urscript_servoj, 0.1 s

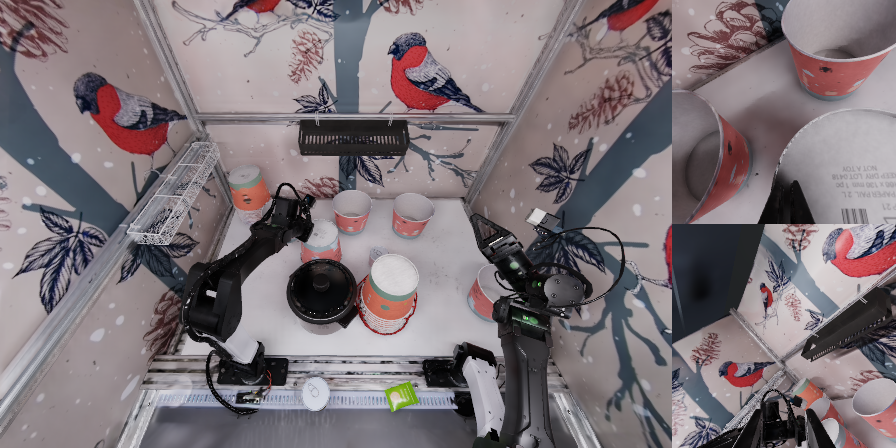R joints -21 32 38 25 -49 72, 220 -253 439, 78 51 35, 59 -44 -68, 27. L joints -15 92 66 -17 7 15, 434 167 169, 69 -29 -66, -49 -86 -13, 4. Camera -152 55 849, 66 1 -75, 1 -100 0
servoj([-0.3689, 0.5517, 0.6716, 0.4363, -0.8635, 1.2608]) # right
rq_move(180) # right
servoj([-0.2616, 1.5978, 1.1587, -0.2981, 0.1282, 0.2610]) # left
rq_move(245) # left

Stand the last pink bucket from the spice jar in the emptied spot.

rq_move(173) # right
servoj([-0.2610, 1.5995, 1.1641, -0.3014, 0.1298, 0.2604]) # left
rq_move(252) # left
